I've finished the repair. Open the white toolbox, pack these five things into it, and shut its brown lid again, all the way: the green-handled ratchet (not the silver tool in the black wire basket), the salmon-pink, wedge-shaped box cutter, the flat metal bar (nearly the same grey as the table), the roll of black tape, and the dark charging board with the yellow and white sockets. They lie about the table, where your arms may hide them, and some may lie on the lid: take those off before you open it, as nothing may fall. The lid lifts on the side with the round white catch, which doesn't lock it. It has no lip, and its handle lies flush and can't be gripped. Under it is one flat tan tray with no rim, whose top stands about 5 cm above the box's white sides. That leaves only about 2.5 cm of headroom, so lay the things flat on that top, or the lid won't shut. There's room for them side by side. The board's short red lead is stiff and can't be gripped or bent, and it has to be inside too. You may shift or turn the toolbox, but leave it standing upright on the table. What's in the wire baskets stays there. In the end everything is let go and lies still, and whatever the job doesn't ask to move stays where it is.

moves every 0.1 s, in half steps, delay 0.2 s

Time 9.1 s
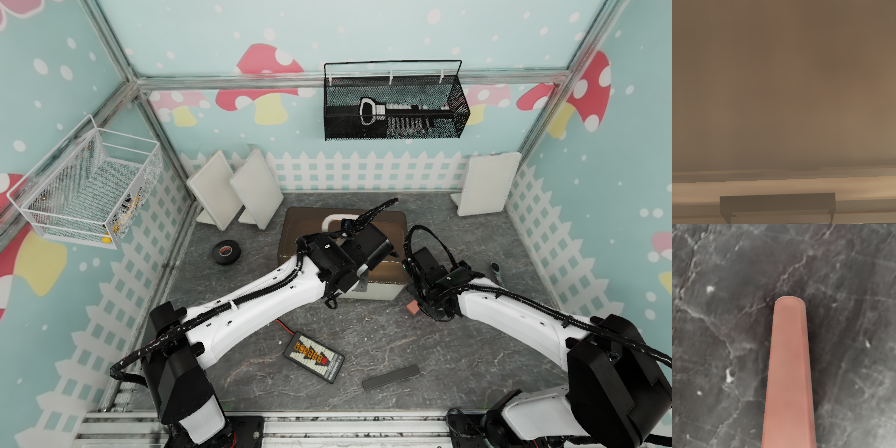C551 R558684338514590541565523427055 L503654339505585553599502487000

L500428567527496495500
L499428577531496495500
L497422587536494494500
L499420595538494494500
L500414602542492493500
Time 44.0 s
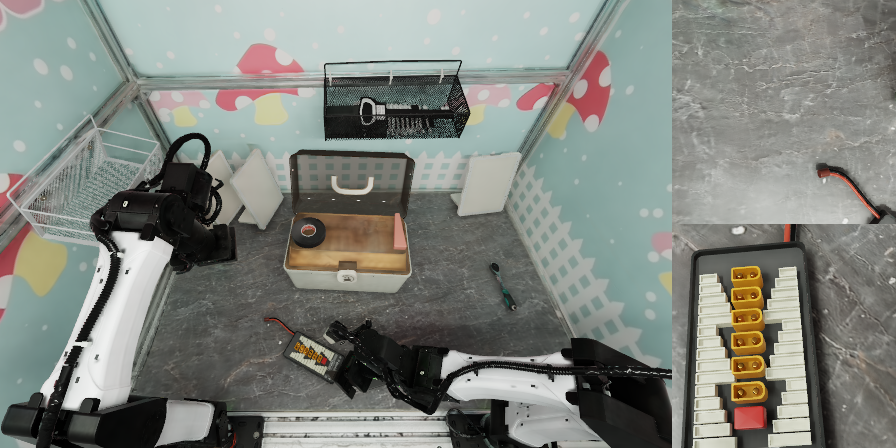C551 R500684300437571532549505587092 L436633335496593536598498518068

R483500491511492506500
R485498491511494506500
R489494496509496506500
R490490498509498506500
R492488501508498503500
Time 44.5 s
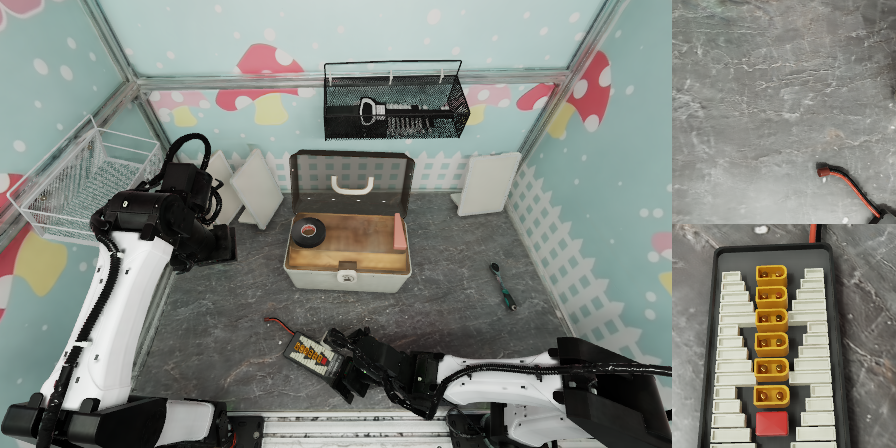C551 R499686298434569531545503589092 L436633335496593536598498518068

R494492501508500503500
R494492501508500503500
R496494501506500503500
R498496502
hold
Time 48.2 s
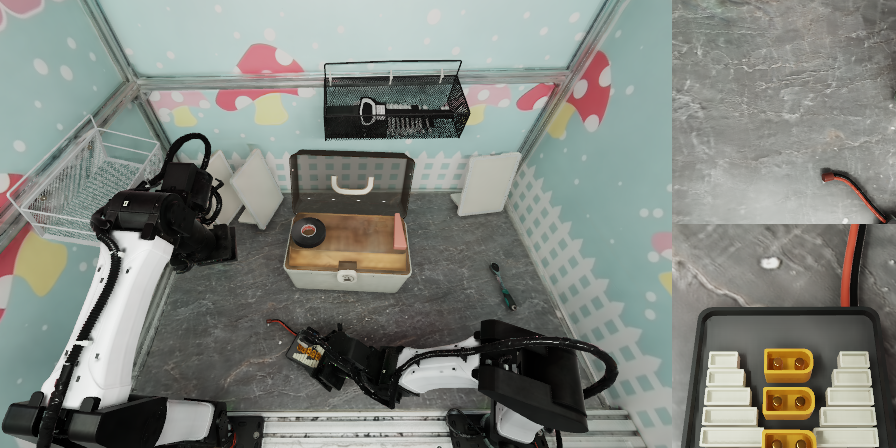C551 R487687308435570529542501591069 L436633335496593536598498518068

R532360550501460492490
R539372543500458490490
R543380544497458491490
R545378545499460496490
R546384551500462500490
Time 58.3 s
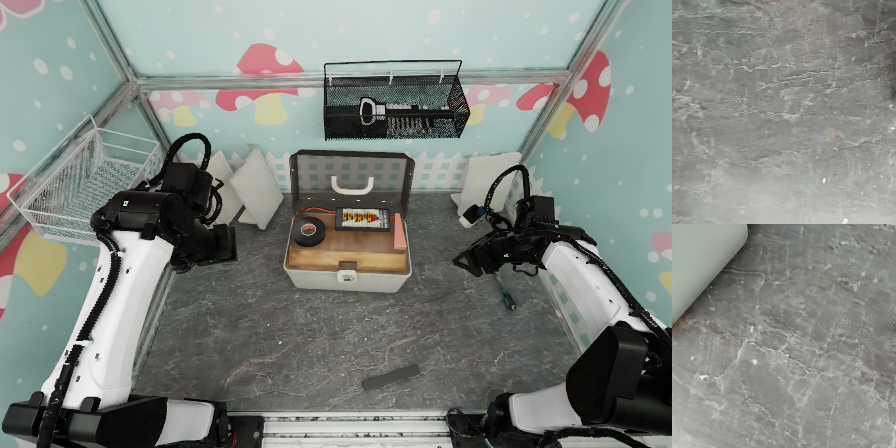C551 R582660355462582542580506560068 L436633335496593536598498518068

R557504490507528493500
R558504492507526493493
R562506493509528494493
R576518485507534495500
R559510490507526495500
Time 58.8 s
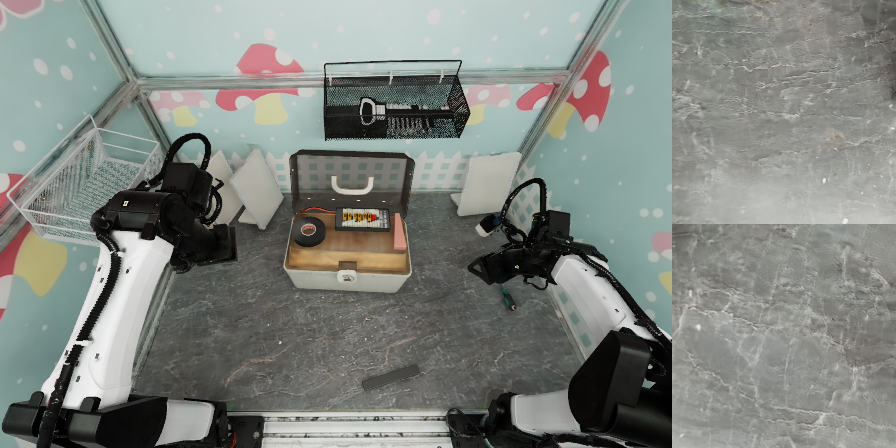C551 R594667351472584547589505545057 L436633335496593536598498518068

R558508494509526494492
R562512495509526494492
R573522489507530493500
R560512494509526494500
R551510499509520494492
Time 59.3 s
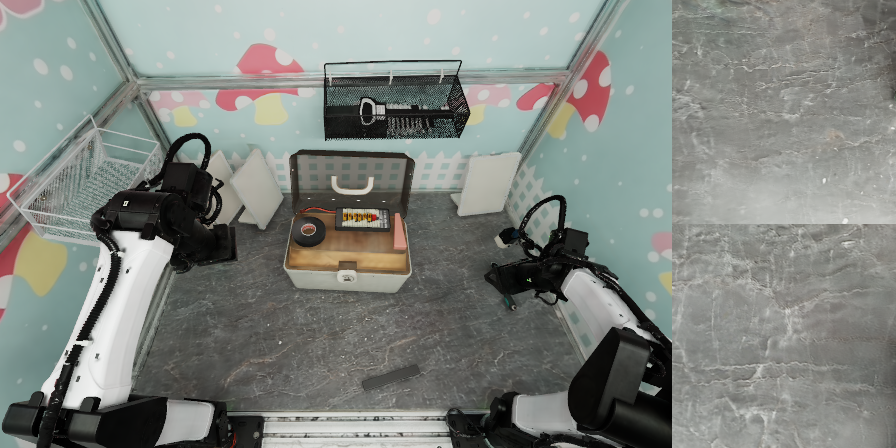C551 R607675346481585549596505527050 L436633335496593536598498518068

R542510501509518494492
R542510501507516495500
R536512500505514495500
R532508502505512497500
R526506501505512497500
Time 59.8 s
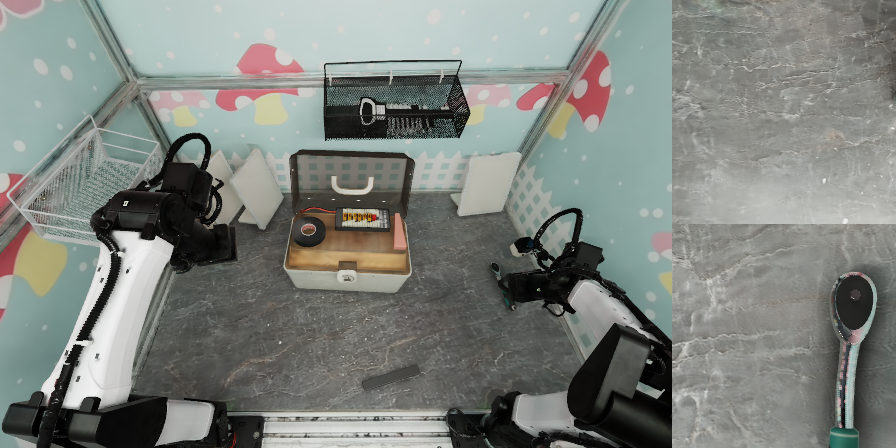C551 R614679344488584552598504517042 L436633335496593536598498518068

R524504502505510497500
R520504502503510496500
R520504502503510496500
R520506500503510496500
R518502499503508496500
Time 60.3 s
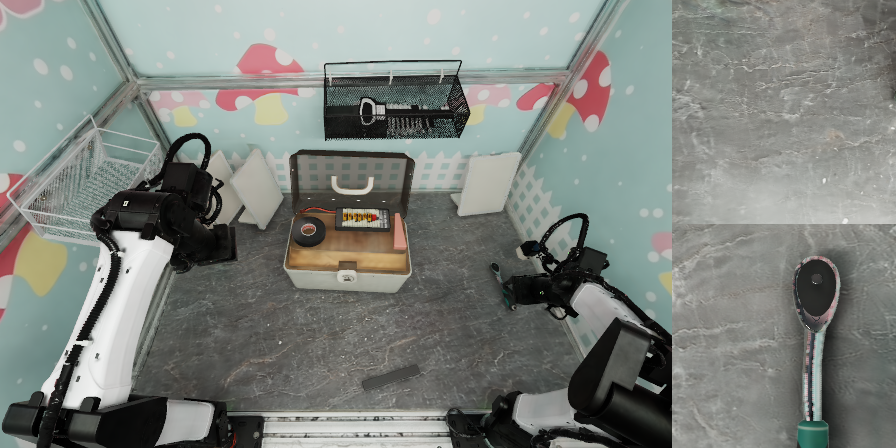C551 R618681344491584553599503512042 L436633335496593536598498518068

R514500500503506496500
R509494504505504497500
R506494503
R506494503
R506494503
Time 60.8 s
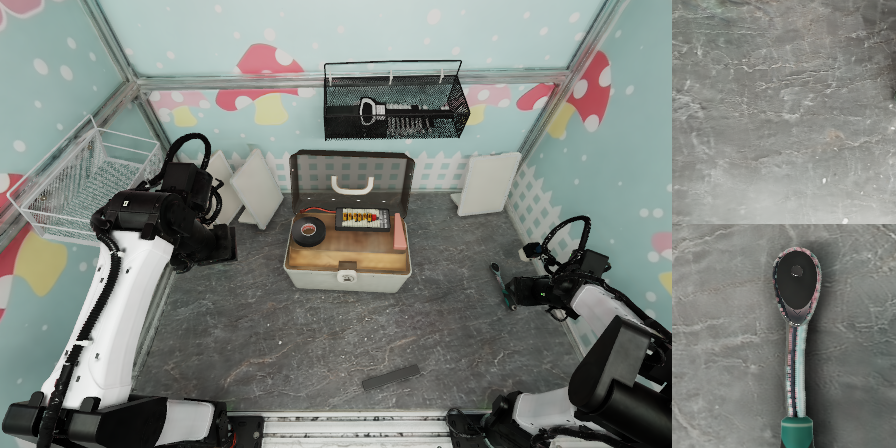C551 R619682344492584554599502510042 L436633335496593536598498518068

R506492503
R504494501
R502494500
R500494500
R500492500
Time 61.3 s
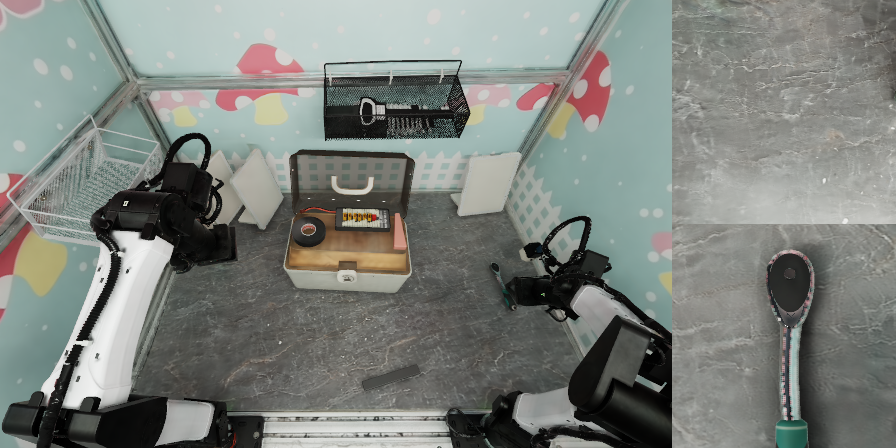C551 R620683344493584554600502509042 L436633335496593536598498518068

R500492500
R500494500
hold
hold
hold
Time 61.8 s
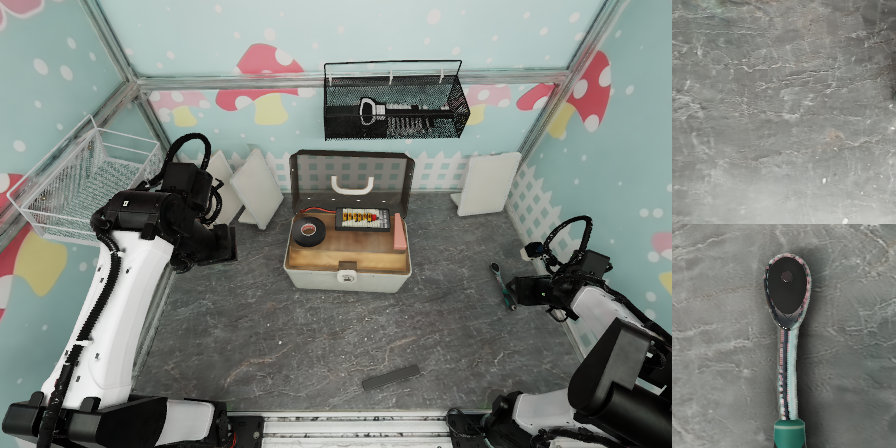C551 R620682344494583555600501509042 L436633335496593536598498518068

R499516526
R501530553
R502534559
R502534567
R506526570
R506530558
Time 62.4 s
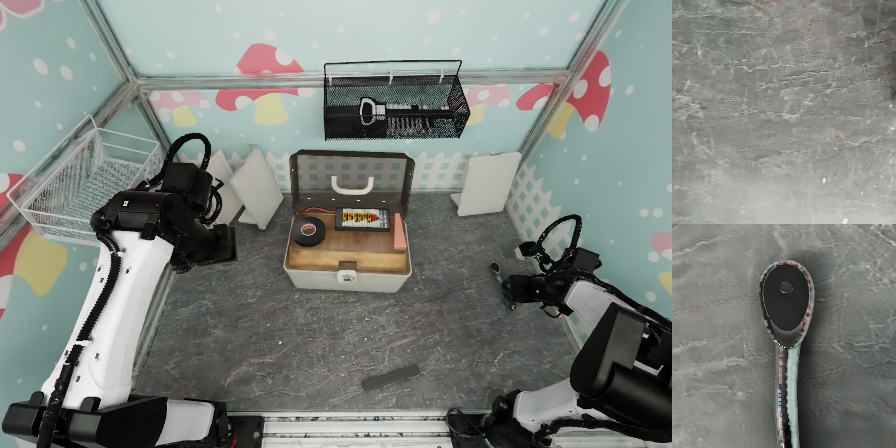C551 R620688349493585553600503509042 L436633335496593536598498518068

R502540537
R500536520
R498536510
R495534505
R493530505
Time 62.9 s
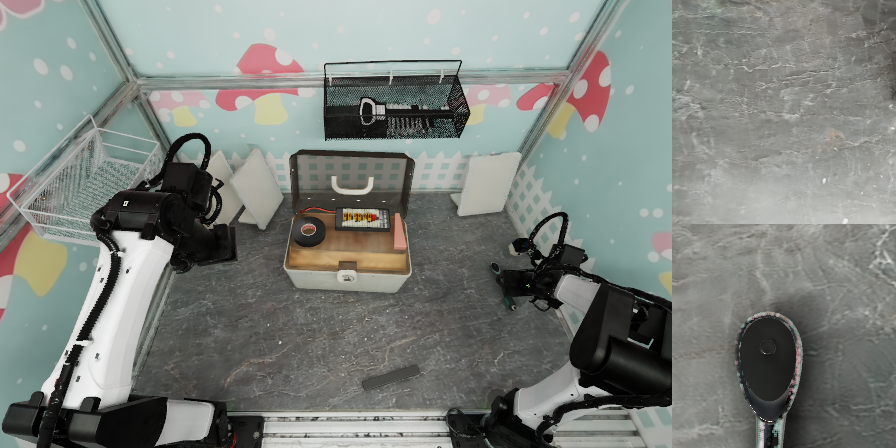C551 R621693354495583555600501508042 L436633335496593536598498518068

R493524505
R493520505
R493518505
R491518503
R492520501
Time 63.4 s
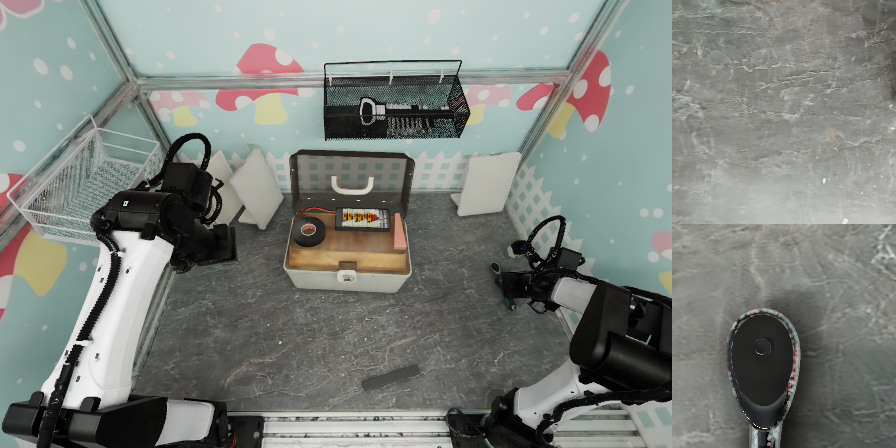C551 R621694355496582556600500508042 L436633335496593536598498518068

R492516501
R496508499498500502460
R498502500498500500460
R500500500500500500481
R498502498498500502491
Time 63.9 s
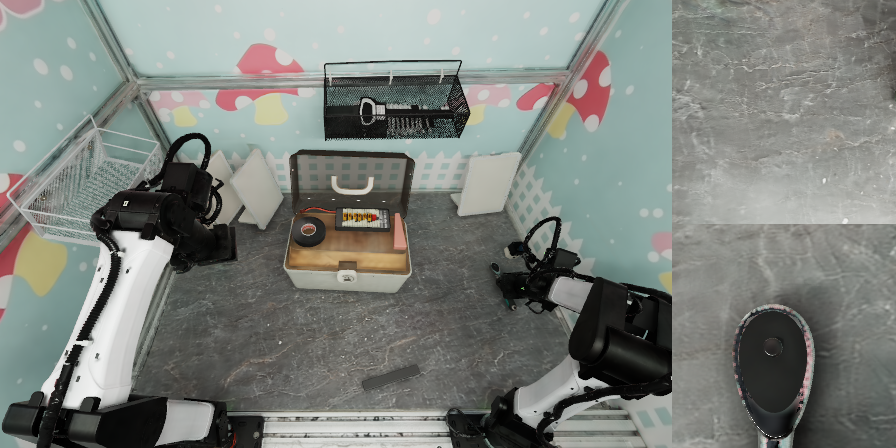C551 R620696355495583555600501508010 L436633335496593536598498518068

R500502498498500500491
R500502498498500500491
R498472498
R496444497
R478424498500490500491 L528512493500512500500
R460404505504480499491 L555524487500522498500
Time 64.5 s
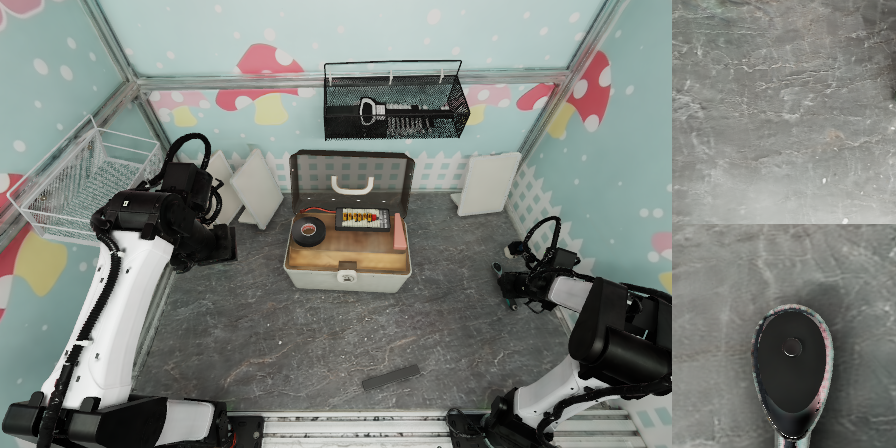C551 R620696354494585553600502508010 L436633335496593536598498518068

R452398516509474497491 L570532482500528498500
R442398518511468498491 L575528479502532498500
R434402515511464498491 L571522480507530497500
R429402510512462500491 L573524480507532497500
R446416509512470500491 L551518485505524497500
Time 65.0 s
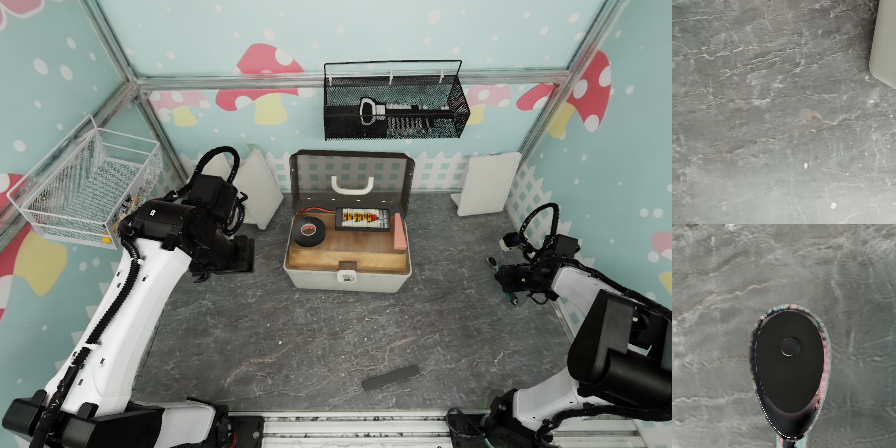C551 R610684354487586549597502523010 L448639332502594534600498499068

R445414511512470500491 L553518485505524497500
R439410510512468500491 L558520484507528497500
R427400511514462502491 L569526478505532497500
R443412510516470503491 L554518483505526497500
R442412508516470503491 L551516485507524495500
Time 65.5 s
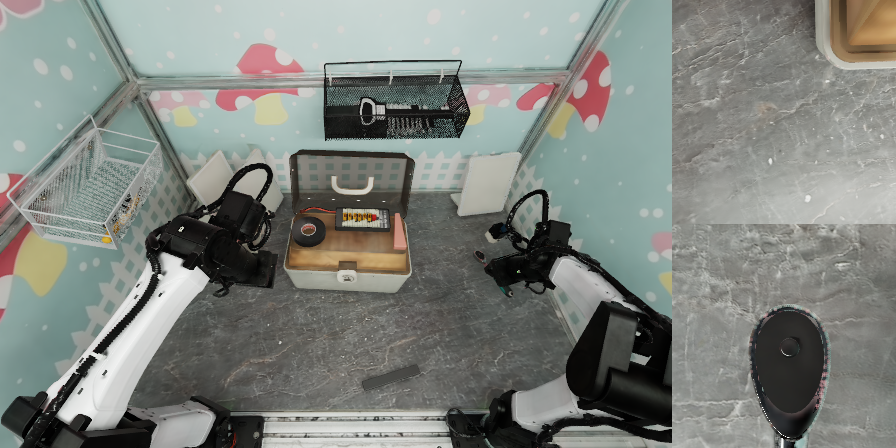C551 R601675355479587545592502538010 L458644329507594534599498483068

R436414505514468502491 L556520481507528495500
R421404508514464502491 L568528473505532495500
R437414509516470503491 L554518479505526495500
R438416505513470504491 L552518481505526495500
R435418501511470504491 L556520480507528495500
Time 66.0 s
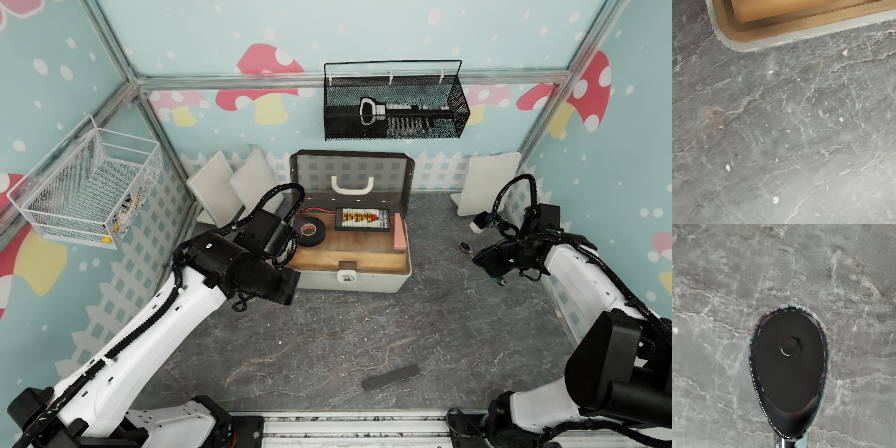C551 R589665357471586543584501555010 L469649325514593533594498466068

R420410502513464504491 L568526473507534495500
R435426503513470506491 L553518477505526495500
R435434499509470508491 L552516479505526493500
R431438498507470507491 L557522476505528493500
R418430504507466505492 L566532469505534493500
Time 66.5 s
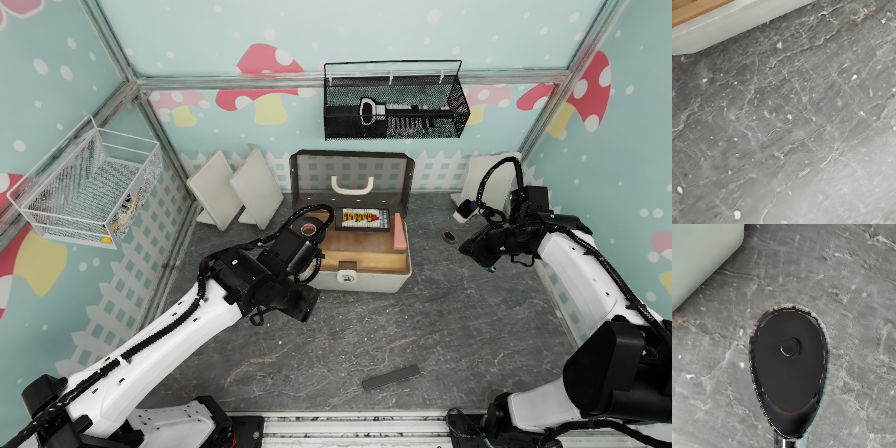C551 R579656357464585539573500568010 L478654321520592533588498452068

R431442502509472508492 L553522475505526493500
R433446500507472507492 L553520477505526493500
R429448498505470507492 L559522474506528491500
R416440503507466507492 L567532465505532493500
R429448500507470507492 L554528473503526494500
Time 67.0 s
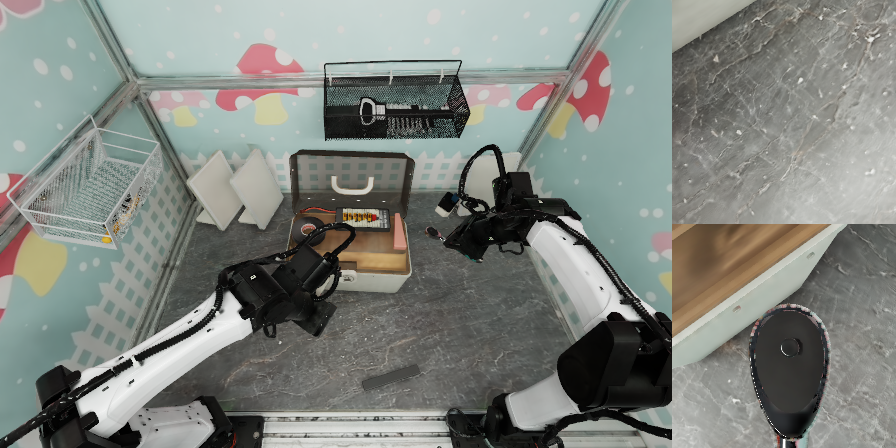C551 R567649358458585533561499579009 L488659317527591532578498438068

R429452498506472509492 L554528473505526493494
R425454497505472509492 L558532470505528493494
R412450503505468509492 L566540461505534493500
R425456499506472509492 L554530469503528494500
R425460497505472509492 L554530471503526492500
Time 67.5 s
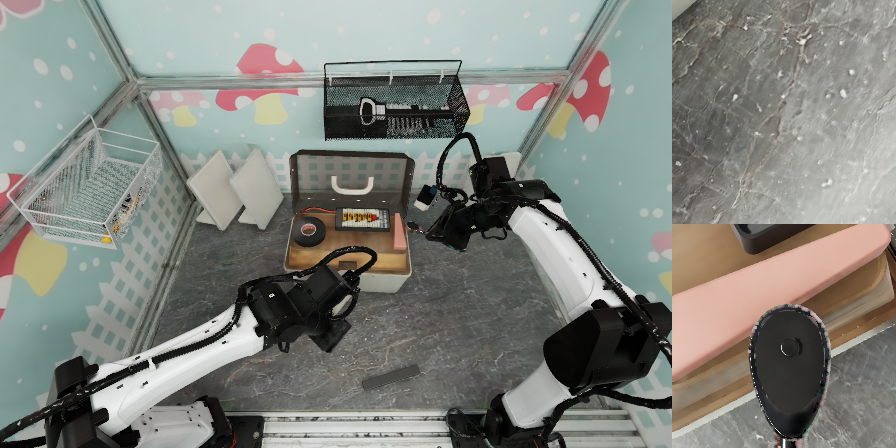C551 R552644360453584525545498589009 L498665310535589528566498425063

R424466495505472509492 L559532466506528491500
R410462502505470509492 L565540457506534491500
R425468497504474511492 L553532463503528492500
R426470495504476511492 L553530465504526491493
R425474497502476511492 L558530461504528489493
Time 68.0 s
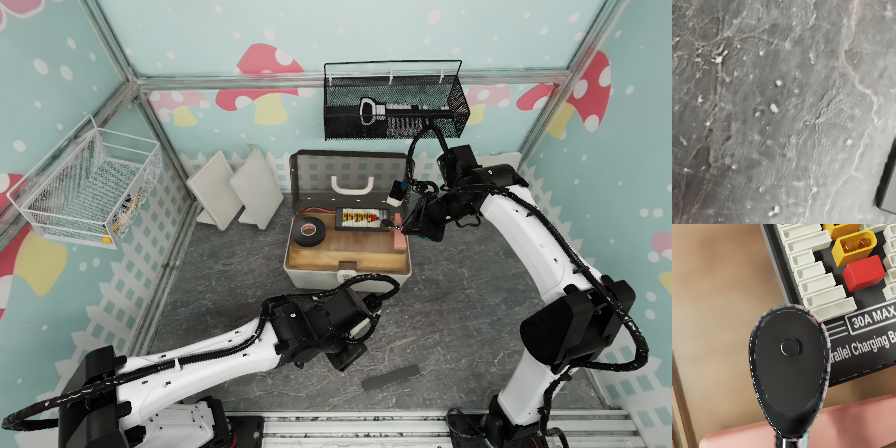C551 R536642361448584517528498596009 L508672304542588524551499414062

R416472503504474511492 L561538454504532489500
R425476499504478511492 L552532458504528491500
R436480493502480511492 L545524463504524491500
R448478493502484511492 L540518469504522489500
R451474500504486511492 L536520468504520491500
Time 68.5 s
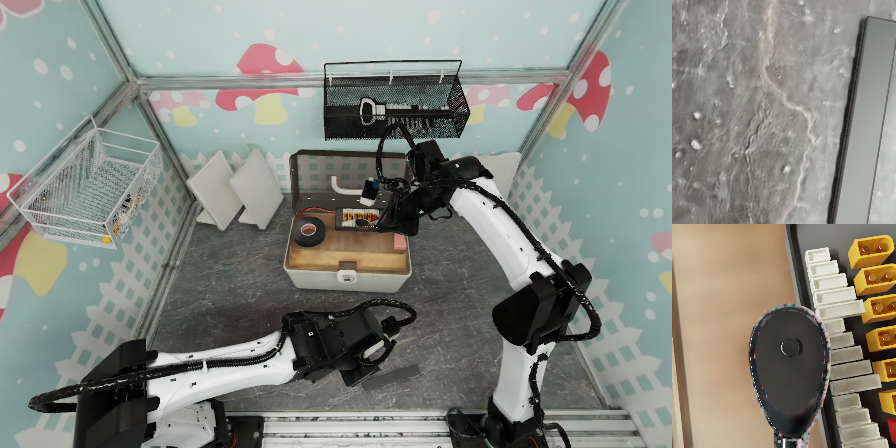C551 R525642363447584511518498598009 L515677298547586520539500408057

R454478496502486511492 L530522471501518492500
R460478495502488511492 L527518474501516494500
R467478494502488511492 L524514478501514494500
R471476493502490511492 L520514479501514494500
R470474495502490511492 L516514478499512496500
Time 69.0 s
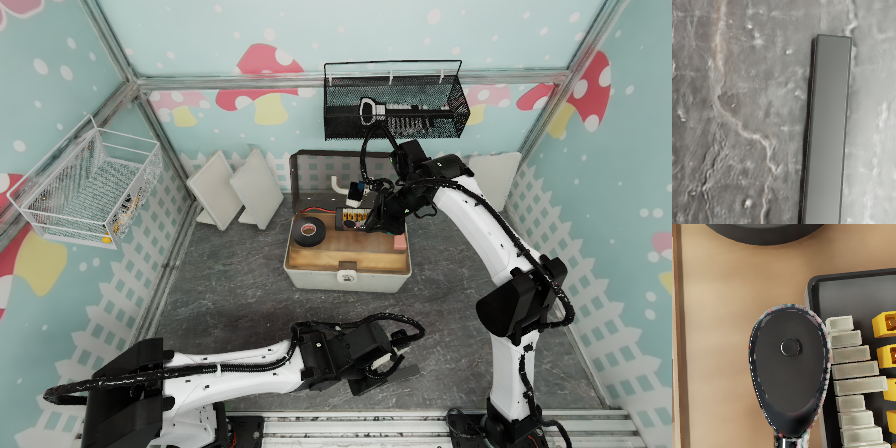C551 R518643364446584508512498599009 L520680295552584518532500405057

R468474494502490511492 L514516478499512496500
R468476494502490511492 L516516476498512498500
R475478492502490511492 L512514480498510498500
R483476491500492510492 L509512483498508498500
R487474492502494511492 L504508487498508498500
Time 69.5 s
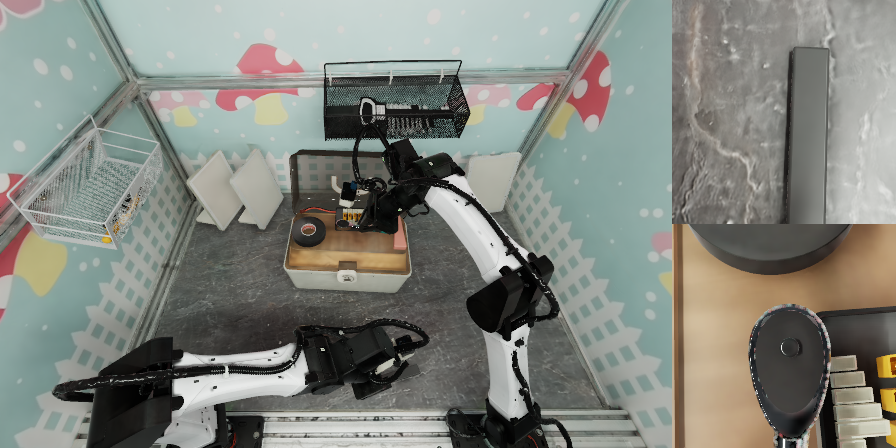C551 R514644365446584507509498600009 L523682293554583516528501404057

R487472492502494511492 L504508487498508498500
R489472492502494511492 L502510486498506500500
R489472492502494511492 L502510486498506500500
R489474494503496509492 L500508488
R493482495501496506492 L501504492
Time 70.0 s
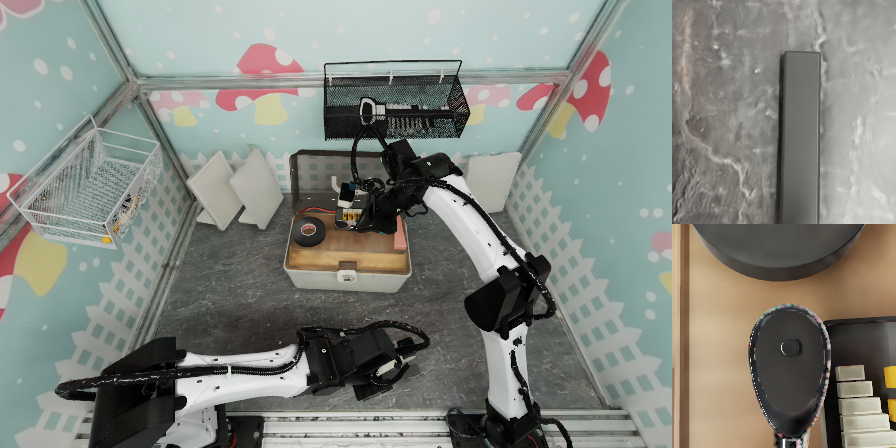C551 R514643364444583506508498600009 L523682292555582515526500404057

R497490495 L501502496
R498496498
hold
hold
hold
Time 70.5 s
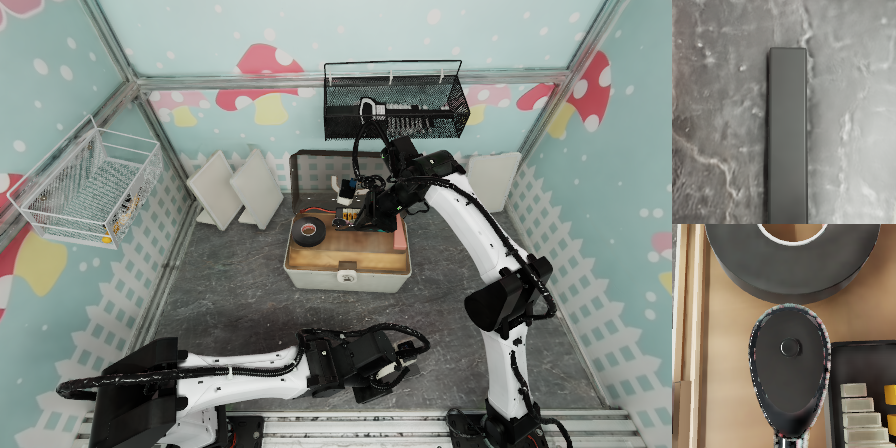C551 R513640364442581506506497600009 L523683291555582514525500403057

R500504502
R500504502
hold
hold
hold
hold
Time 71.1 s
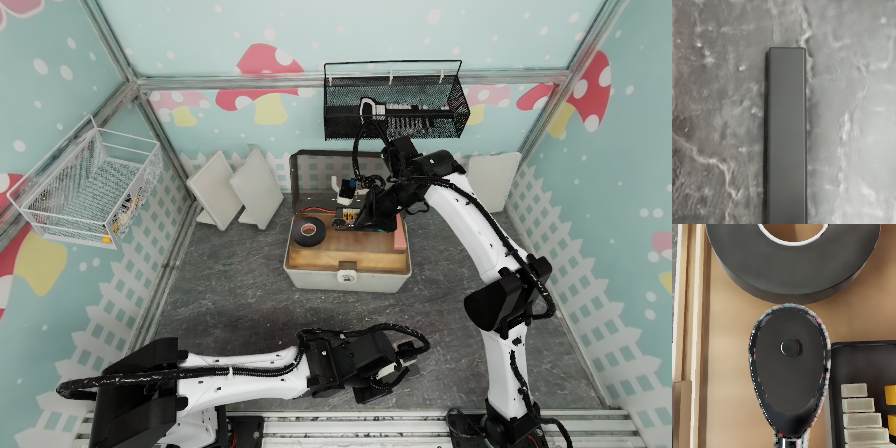C551 R513640364442581505506498600009 L523683291555582514525500403057

L519522505
L539544509
L547548512
L552538513
L560522517504498489500
R499522496495498495492 L552512515505498485500
R494544491490496490492 L536510513504498487500
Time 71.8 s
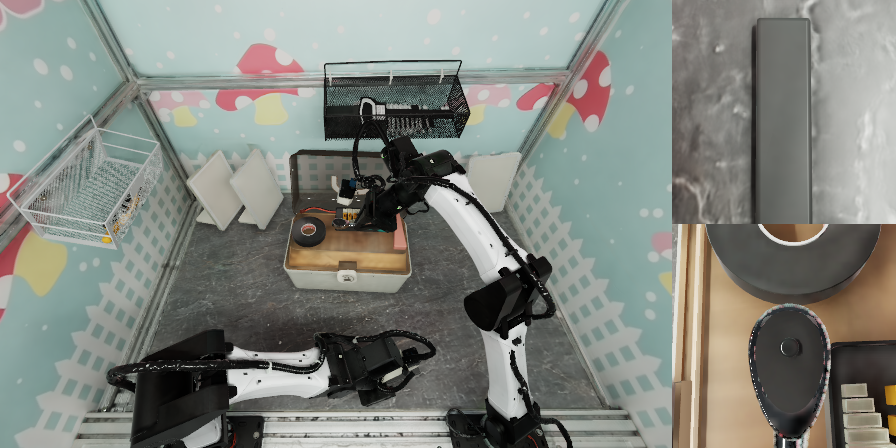C551 R513640364442581505506498600009 L527696291550586512524500403057

R495554495490496490492 L523502510504498489500
R498556498491498492492 L511504508503498492500
R506542501497500495492 L505510505
R507528505 L501512504
R506506509 L501508504
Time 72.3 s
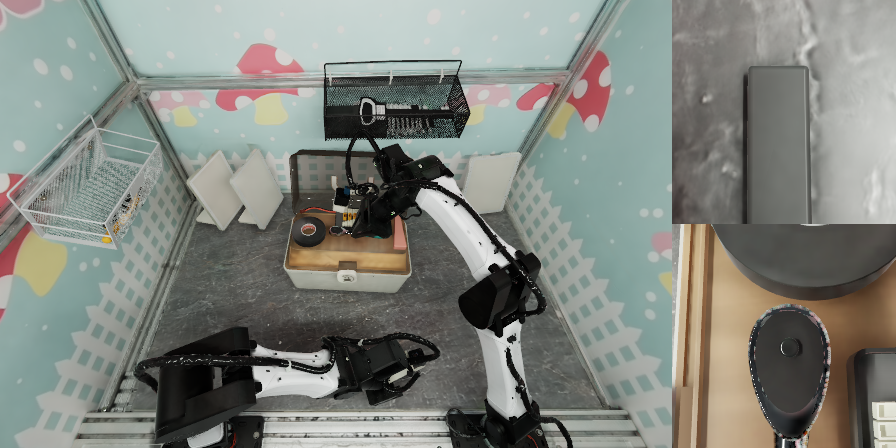C551 R511650362445583498504505600009 L531699292555583513523500403057

R507502507 L499508504
R507504505 L497508504
R507504505 L496508501
R508504503 L496508501
R508504503 L495508503
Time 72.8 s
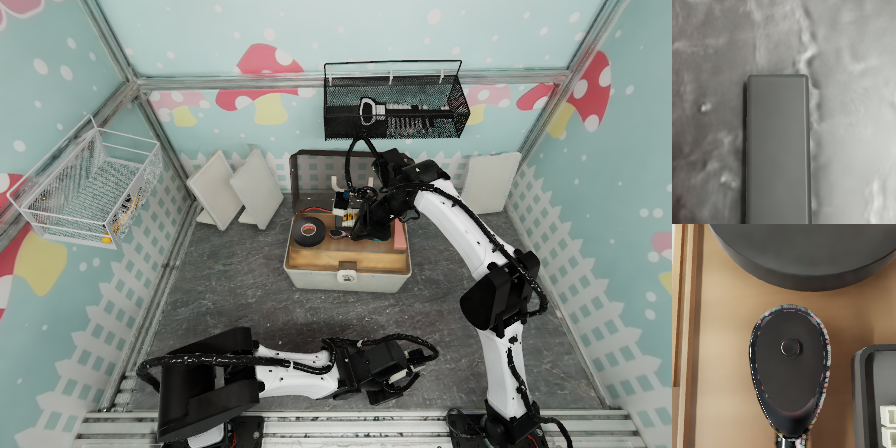C551 R511650363444583500504503600009 L532699292556582513523500403057

R508504503502500498514 L496508501500498502460
R506504501500500498510 L494508501500498502460
R506504501501500496508 L492508501499498504463
R505500497 L492508499497498504479
R505500497 L492508499497498504480
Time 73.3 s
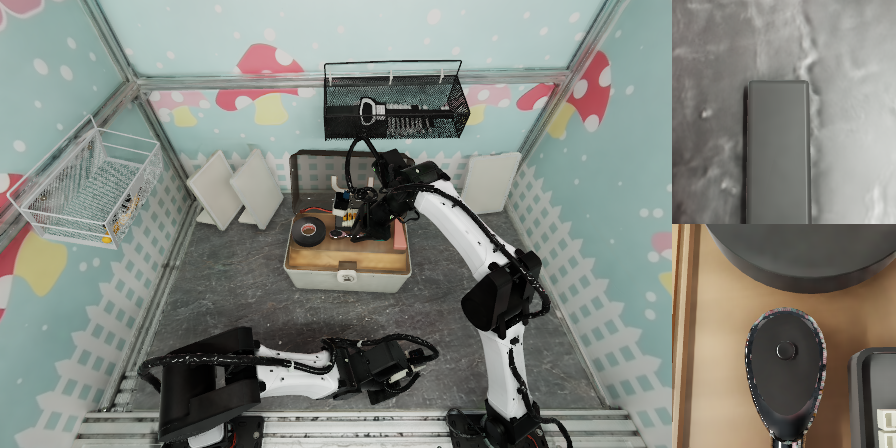C551 R511650363444583500503502600019 L532699293557581514524500403022

R505500497 L492508501499498504480
R505472497504502503500 L492480501
R503444496509504508500 L490452500
R509420495512506510500 L487422518499502504490
R515398495514508511500 L485394538499508504490
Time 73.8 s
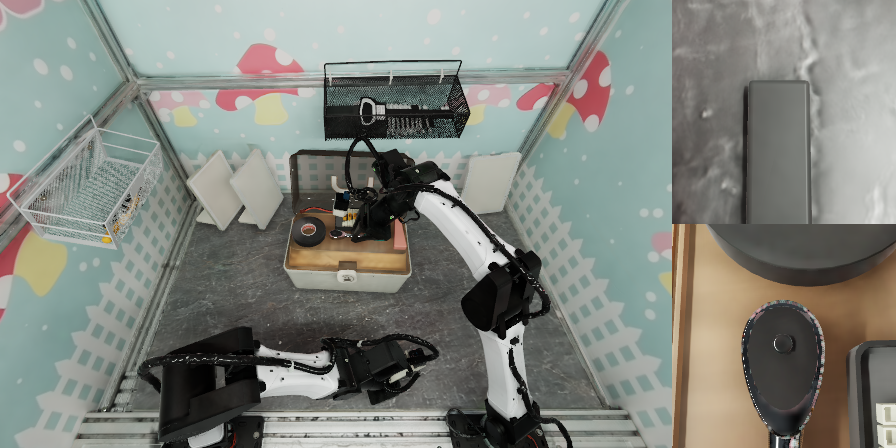C551 R511650363445583501504501600019 L532698292556582513524500403022

R540398493511514506500 L493378554503512496490
R563414489504520499500 L501370563506514491490
R580438486497524493500 L500380555506518489490
R588458485495528491508 L499388551504522491490
R592468484494528489508 L497388552504522489490
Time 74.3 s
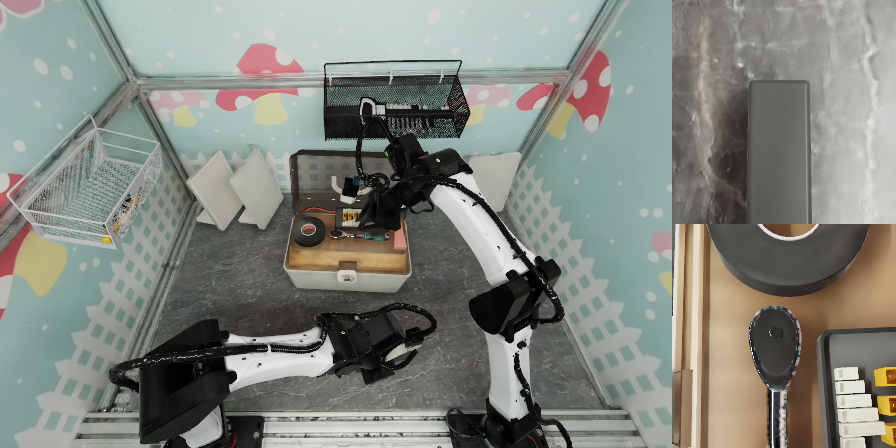C551 R518636363444582510510495599019 L527686302549586512523500403022

R593474482494530489505 L498386555504522487490
R594482484494530489518 L498386557507522485490
R595494482492532488518 L496390558507522485490
R592498486494532489509 L496396558506522487490
R592500486495532491518 L493404560506520487490
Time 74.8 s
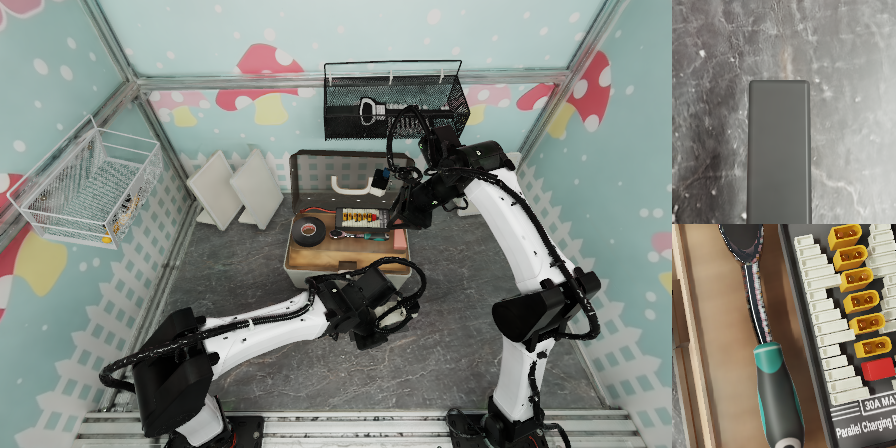C551 R535632361452586516527497596044 L524672315550586508517500401022

R592500488495532491517 L493414560506522489490
R589498489497532491509 L492420557504520489490
R587498493499534492509 L491420561504522487490
R587504489497534493509 L491418563507522485490
R587504491499534494505 L491418561507522485490
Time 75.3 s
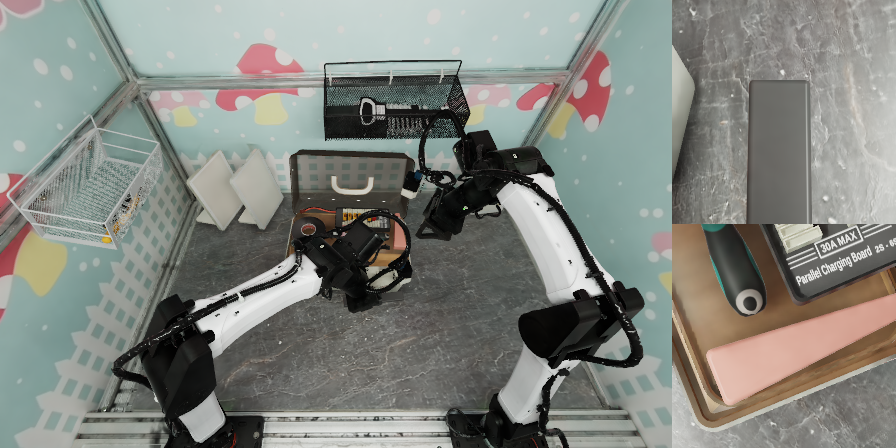C551 R555634357463590521547499588067 L520660331552585506511500401022

R585502493499534494500 L489422563509522485490
R580502494499532494500 L489426561509522485490
R572502494499530494500 L488430557507520485490
R552500495501524496500 L493440537507518485490
R529496497503514496500 L495448528507518485490
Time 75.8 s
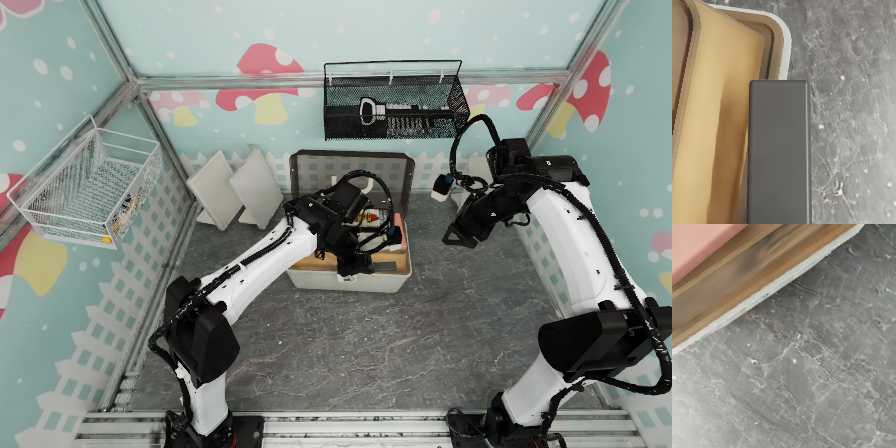C551 R569636355470592524562499579069 L516652345555583504506502400022

R512494500504508499500 L498452522507516485490
R506492501504506501500 L499450528507514485490
R504492501504506501500 L499450528509512485490
R504492501504506501500 L500452522509512485490
R504492501 L501454514509512485490
